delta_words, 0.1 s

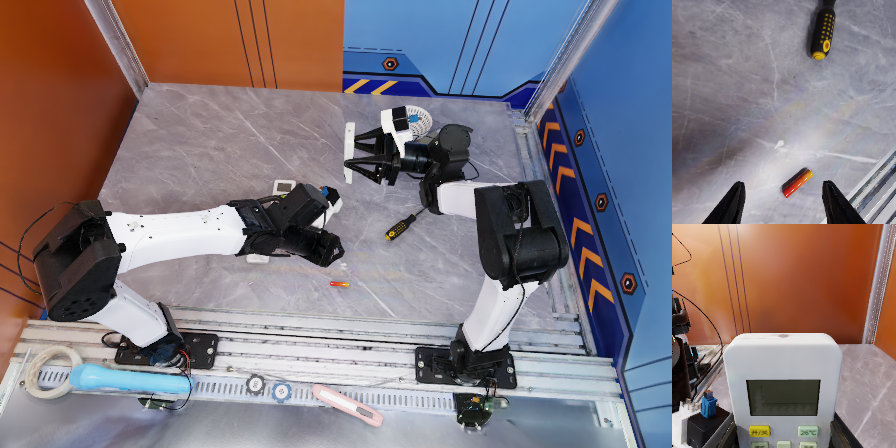R 41 593 507, -100 -6 6, 6 1 100, 52. L -4 750 376, 52 82 24, 77 -32 -56, 52. Camera 842, 1 86 50, 100 -1 0

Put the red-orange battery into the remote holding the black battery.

R close 40 L left 8 down 19 near 14 tipnear 8 ccw 11 tipleft 10 open 1
